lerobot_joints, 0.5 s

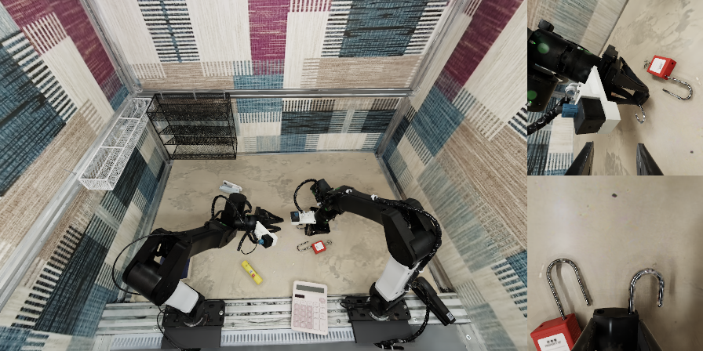R joints 25 102 63 -45 -19 -63, 273 -117 47, -6 34 -94, 100 -1 -7, 31. L joints -29 88 36 20 51 87, 254 12 147, 9 -94 -33, -50 24 -83, 35. Camera -118 64 884, 63 0 -77, -3 -100 -2
{"right_j1.pos": 25.1, "right_j2.pos": 101.8, "right_j3.pos": 62.9, "right_j4.pos": -44.8, "right_j5.pos": -19.5, "right_j6.pos": -62.9, "right_grip.pos": 33, "left_j1.pos": -29.0, "left_j2.pos": 87.7, "left_j3.pos": 36.4, "left_j4.pos": 20.3, "left_j5.pos": 50.6, "left_j6.pos": 87.1, "left_grip.pos": 37}

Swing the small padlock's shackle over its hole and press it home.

{"right_j1.pos": 13.0, "right_j2.pos": 106.9, "right_j3.pos": 71.7, "right_j4.pos": -64.7, "right_j5.pos": -42.3, "right_j6.pos": -105.2, "right_grip.pos": 19, "left_j1.pos": -38.9, "left_j2.pos": 103.4, "left_j3.pos": 41.0, "left_j4.pos": 36.0, "left_j5.pos": 42.0, "left_j6.pos": 80.9, "left_grip.pos": 36}
